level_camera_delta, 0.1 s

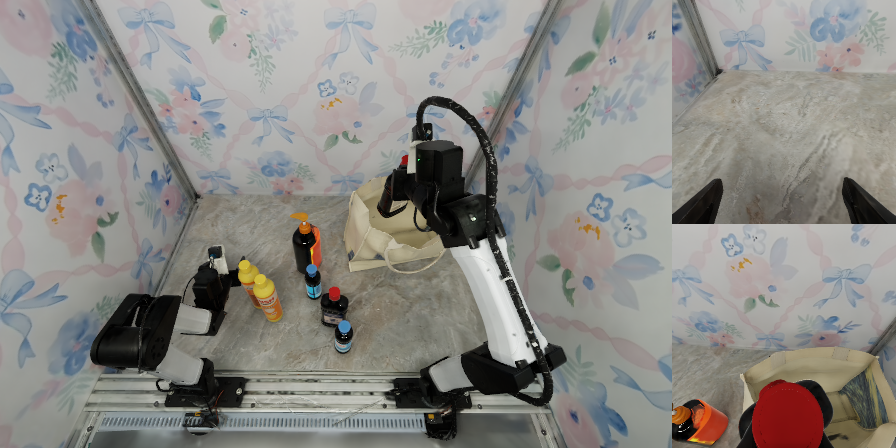R 162 417 495, -7 38 92, 100 0 7, 21. L -349 795 489, -9 29 95, 100 2 9, 92. Camera 889, 1 78 63, 100 -1 0

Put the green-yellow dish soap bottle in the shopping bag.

R518527538502511503479 L500500500
